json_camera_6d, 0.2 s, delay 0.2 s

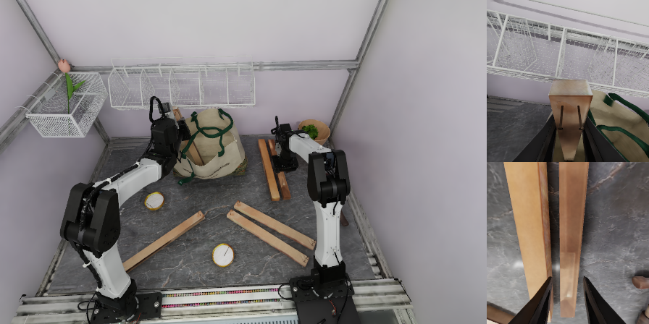R 169 39 1011, -3 51 86, 99 -11 10, 45. L -243 -153 858, -5 -67 74, 98 -16 -7, 32. Camera 855, 2 -64 -77
{"right": {"position": [0.169, 0.039, 1.011], "rotation": [-0.140, -0.855, 0.499, 0.990, -0.106, 0.096], "gripper": 0.045}, "left": {"position": [-0.243, -0.153, 0.858], "rotation": [-0.171, -0.725, -0.667, 0.984, -0.164, -0.075], "gripper": 0.032}}

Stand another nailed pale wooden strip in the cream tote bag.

{"right": {"position": [0.133, 0.067, 0.948], "rotation": [-0.353, -0.781, 0.515, 0.936, -0.283, 0.211], "gripper": 0.046}, "left": {"position": [-0.243, -0.153, 0.858], "rotation": [-0.171, -0.725, -0.667, 0.984, -0.162, -0.076], "gripper": 0.000}}
